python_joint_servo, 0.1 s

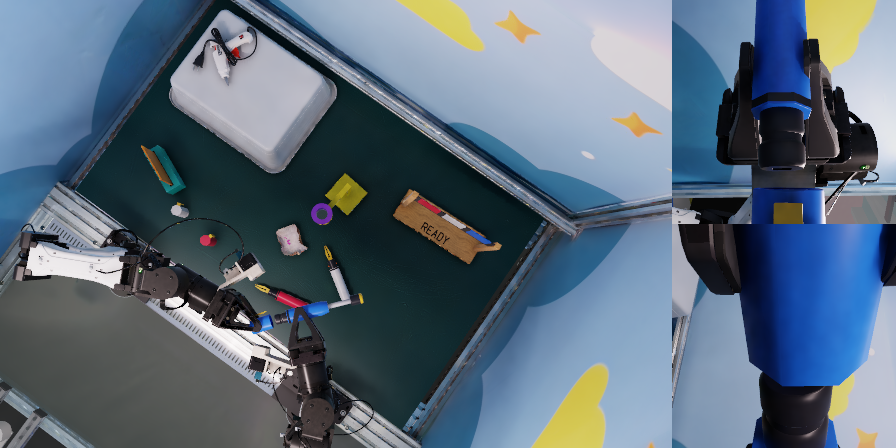R joints 23 40 66 -29 -25 -92, 193 -147 444, 67 74 -5, 3 4 100, 26. L joints -63 71 72 3 20 -92, 126 -91 446, 11 -99 4, 0 4 100, 27. Camera 313 -144 1471, 6 4 -100, 58 -81 0
right.servo_j([0.407, 0.705, 1.159, -0.510, -0.438, -1.608])
right.gripper.move(0.026)
left.servo_j([-1.108, 1.239, 1.255, 0.044, 0.354, -1.605])
left.gripper.move(0.027)

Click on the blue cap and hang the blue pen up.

right.servo_j([0.453, 0.705, 1.162, -0.514, -0.428, -1.617])
right.gripper.move(0.000)
left.servo_j([-1.113, 1.243, 1.258, 0.036, 0.346, -1.606])
left.gripper.move(0.000)
